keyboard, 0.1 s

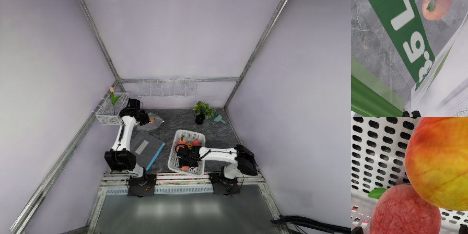R 86 818 200, -15 99 -5, 98 15 9, 90. L -215 616 488, 24 84 49, -36 -39 85, 1. Camera 884, 0 77 64, 100 0 0

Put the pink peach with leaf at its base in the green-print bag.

R> f3 L> x1
